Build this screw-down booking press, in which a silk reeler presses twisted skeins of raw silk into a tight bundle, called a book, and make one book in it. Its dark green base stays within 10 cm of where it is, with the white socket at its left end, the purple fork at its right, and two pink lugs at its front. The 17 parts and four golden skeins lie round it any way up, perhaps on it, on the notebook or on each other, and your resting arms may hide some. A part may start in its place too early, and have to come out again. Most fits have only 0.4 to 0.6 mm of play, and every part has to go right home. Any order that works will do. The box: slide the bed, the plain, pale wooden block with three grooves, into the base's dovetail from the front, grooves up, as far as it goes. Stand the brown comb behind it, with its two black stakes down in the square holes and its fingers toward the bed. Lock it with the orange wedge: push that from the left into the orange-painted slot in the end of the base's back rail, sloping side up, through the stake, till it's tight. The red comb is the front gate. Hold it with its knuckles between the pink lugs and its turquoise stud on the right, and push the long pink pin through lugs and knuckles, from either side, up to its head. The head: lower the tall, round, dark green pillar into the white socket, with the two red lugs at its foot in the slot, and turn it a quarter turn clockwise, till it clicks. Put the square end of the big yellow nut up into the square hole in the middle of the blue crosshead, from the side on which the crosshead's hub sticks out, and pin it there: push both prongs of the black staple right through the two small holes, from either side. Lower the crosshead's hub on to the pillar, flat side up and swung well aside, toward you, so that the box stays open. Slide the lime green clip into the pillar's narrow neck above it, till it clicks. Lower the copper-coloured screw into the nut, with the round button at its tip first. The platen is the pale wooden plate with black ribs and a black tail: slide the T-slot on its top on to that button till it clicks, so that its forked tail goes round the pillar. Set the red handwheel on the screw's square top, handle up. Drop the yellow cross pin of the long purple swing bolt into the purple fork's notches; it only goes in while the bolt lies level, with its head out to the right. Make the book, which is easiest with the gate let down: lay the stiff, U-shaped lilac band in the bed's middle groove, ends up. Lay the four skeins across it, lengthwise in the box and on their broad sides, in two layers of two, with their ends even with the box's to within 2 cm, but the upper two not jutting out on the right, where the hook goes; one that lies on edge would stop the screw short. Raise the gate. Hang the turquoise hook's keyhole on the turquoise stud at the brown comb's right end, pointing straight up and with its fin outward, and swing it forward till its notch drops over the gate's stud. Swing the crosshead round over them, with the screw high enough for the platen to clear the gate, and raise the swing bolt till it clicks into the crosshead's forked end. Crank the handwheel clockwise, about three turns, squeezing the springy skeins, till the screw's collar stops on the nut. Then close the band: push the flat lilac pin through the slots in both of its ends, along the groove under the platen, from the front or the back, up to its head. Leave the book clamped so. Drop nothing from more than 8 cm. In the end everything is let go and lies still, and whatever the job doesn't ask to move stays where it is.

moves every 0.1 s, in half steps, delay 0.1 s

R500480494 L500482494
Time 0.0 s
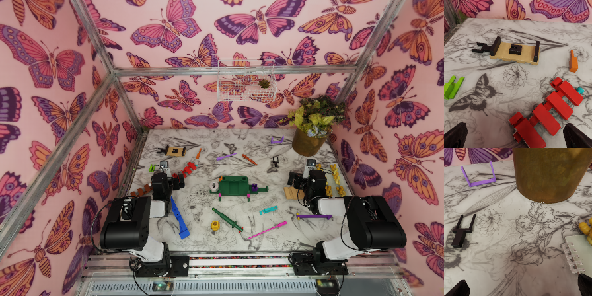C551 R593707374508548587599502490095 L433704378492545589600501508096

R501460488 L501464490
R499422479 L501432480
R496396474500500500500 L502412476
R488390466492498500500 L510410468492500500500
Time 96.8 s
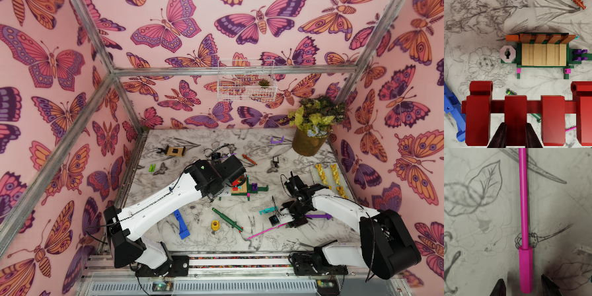C551 R567717319479597487464505593031 L492668338500591543600501498020

R494514507
R496508509
R496504509
R498504508
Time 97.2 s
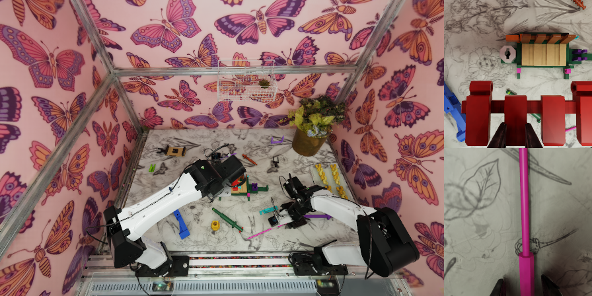C551 R567719319479597488464504593031 L492668338500591543600501498020

R499504506
R499504504
R499504504
hold
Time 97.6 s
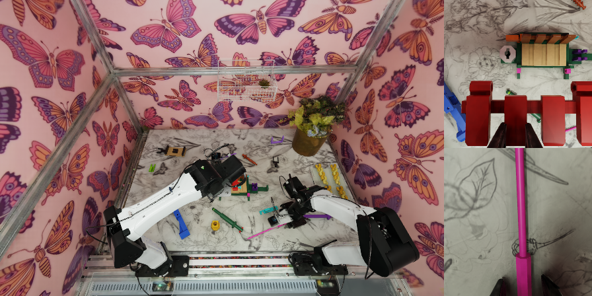C551 R567719319479597489464503593031 L492668338500591543600501498020

hold
hold
hold
hold
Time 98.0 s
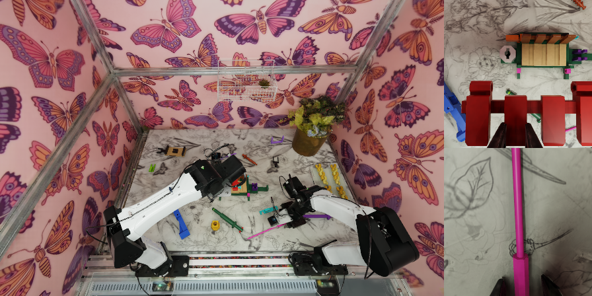C551 R567719320479597489464502593031 L492668338500591543600501498020

hold
R500500498500500500469
R500500498500500500469
R500500498500500500487
R500498500500500500490
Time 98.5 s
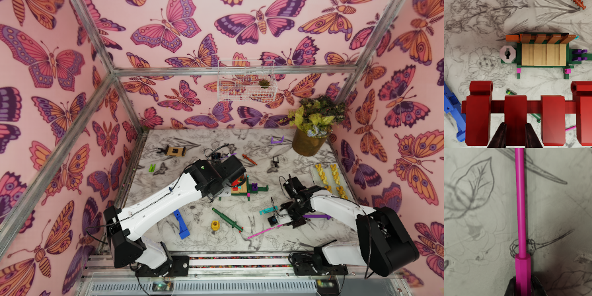C551 R567719320479597489464503593011 L492668338500591543600501498020

R500498500500500500490
R500498500500500500490
R500480500 L509514504
R500460498 L521526507
R501432502500502500490 L536548513
R503408513 L551570519
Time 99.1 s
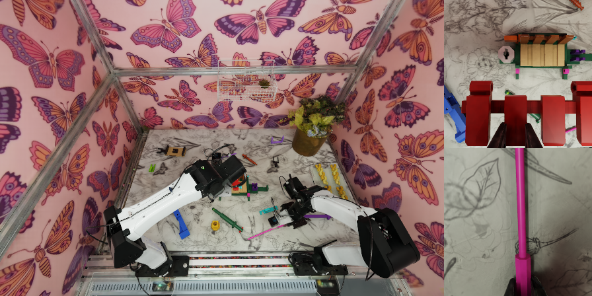C551 R567718319479597488464504593011 L493668338502590543600500497020

R520424536501512502490 L556588523497498505490
R539452549498520501490 L560590526497496503490
R549478550494522500490 L552578524
R547492558496520501490 L541570519
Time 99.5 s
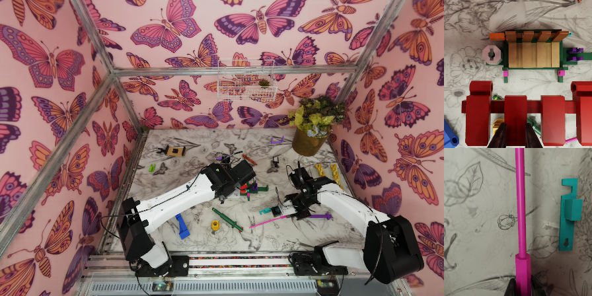C551 R570708325478597492473502596011 L501677340501591542600501496020

R545494567499518504490 L529568516
R545494574503518505490 L522568512
R545496582505520505490 L514566510
R544496586507520506490 L509564506
